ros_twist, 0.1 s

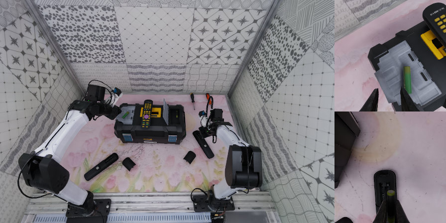R 371 -305 81, 43 13 -89, 32 -95 2, 9. L 422 187 238, 55 -27 -79, -53 -84 -8, 29. Camera -86 -51 896, 60 -4 -80, -3 -100 2

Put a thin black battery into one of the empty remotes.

right_twist: {linear: {x: 0.001, y: -0.001, z: -0.013}, angular: {x: 0.05, y: 0.01, z: 0.03}}
right_gripper: {position: 0.000}
left_twist: {linear: {x: 0.000, y: 0.000, z: 0.000}, angular: {x: 0.00, y: 0.00, z: 0.00}}
left_gripper: {position: 0.028}
